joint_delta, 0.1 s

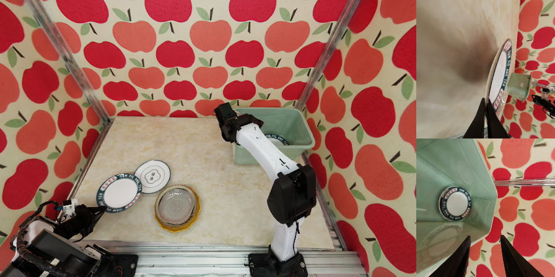R joints 24 110 104 -59 62 -25, 445 -261 255, 54 -73 -43, 22 -37 90, 50. L joints 65 65 27 -56 55 7, 179 355 76, 71 -40 -58, 49 -31 82, 5. Camera -54 -55 793, 63 0 -77, 0 -100 0

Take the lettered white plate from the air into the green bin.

R533433402623469405499 L368448498612519310495
